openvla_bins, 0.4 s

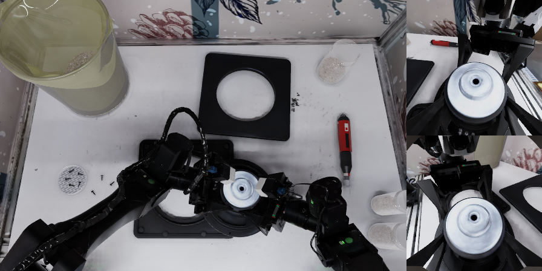R 120 147 718, -80 -21 57, 47 -81 37, 93. L 62 131 725, 90 27 34, -10 90 -43, 94. Camera 848, -1 -31 -95

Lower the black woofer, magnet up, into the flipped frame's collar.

106 128 135 127 126 118 141 103 128 136 127 122 118 142
